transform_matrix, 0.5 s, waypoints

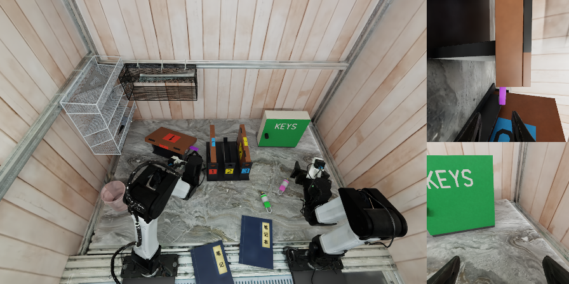R 346 -358 124, 95 -28 -14, -28 -96 0, 93. L 445 150 79, 93 -1 -36, 35 -15 92, 33. Camera -106 90 878, 62 -3 -78, -4 -100 1
right matrix: 0.135 -0.283 0.950 0.346 -0.042 -0.959 -0.280 -0.358 0.990 -0.002 -0.142 0.124; gripper: 0.093
left matrix: 0.065 0.352 0.934 0.445 0.988 -0.151 -0.011 0.150 0.137 0.924 -0.358 0.079; gripper: 0.033

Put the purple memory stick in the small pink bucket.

right matrix: 0.135 -0.283 0.950 0.346 -0.042 -0.959 -0.280 -0.358 0.990 -0.002 -0.141 0.125
left matrix: 0.058 0.342 0.938 0.474 0.987 -0.158 -0.004 0.146 0.147 0.926 -0.347 0.075; gripper: 0.032
